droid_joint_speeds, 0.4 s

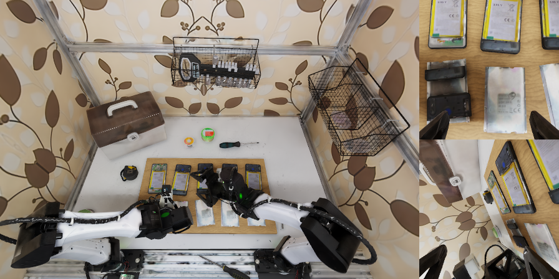R joints 46 80 32 22 -17 98, 241 12 143, 40 82 -41, -42 -23 -88, 90. L joints -72 74 40 -45 -32 -70, 153 114 79, 54 1 -84, 2 -100 0, 88. Camera -123 -33 894, 61 0 -79, 0 -100 1

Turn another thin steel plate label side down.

[0.02, -0.15, -0.21, 0.06, 0.04, 0.10, 0.01, -0.33, 0.23, 0.02, 0.07, -0.02, -0.18, 0.03]
